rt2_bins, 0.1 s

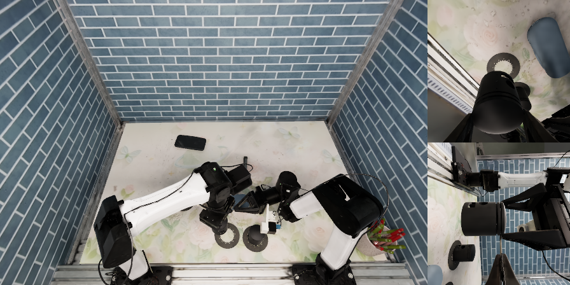R 183 -22 160, -33 94 0, -1 0 100, 2. L 142 46 176, -2 -5 -100, 85 -53 1, 56. Camera -130 62 889, 64 0 -77, -1 -100 0

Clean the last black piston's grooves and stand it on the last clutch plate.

0 128 128 128 127 128 128 255 128 128 128 129 127 128 213
